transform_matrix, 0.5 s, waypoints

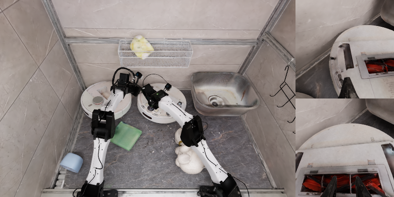R 544 -66 129, 66 -44 -61, -66 -73 -17, 30. L 627 83 137, 53 -62 -57, -71 -69 9, 0. Camera -131 74 926, 65 -3 -76, -4 -100 1
right matrix: 0.370 -0.658 0.656 0.544 -0.516 -0.733 -0.444 -0.066 0.773 -0.174 -0.610 0.129; gripper: 0.030
left matrix: 0.452 -0.714 0.534 0.627 -0.363 -0.694 -0.622 0.083 0.815 0.087 -0.573 0.137; gripper: 0.000

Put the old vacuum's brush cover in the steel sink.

right matrix: 0.360 -0.655 0.664 0.544 -0.524 -0.731 -0.436 -0.065 0.772 -0.191 -0.607 0.135
left matrix: 0.459 -0.712 0.532 0.626 -0.364 -0.696 -0.618 0.083 0.811 0.090 -0.579 0.135
